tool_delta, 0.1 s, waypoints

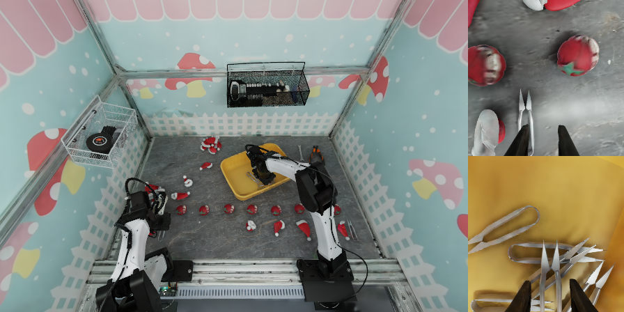R 152 854 537, 16 95 28, 67 11 -74, 36. L -297 820 297, 7 94 32, 100 -7 -3, 27. Camera 884, 0 78 63, 100 0 0

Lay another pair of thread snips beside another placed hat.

R498504504499501498491 L556506513506500490539
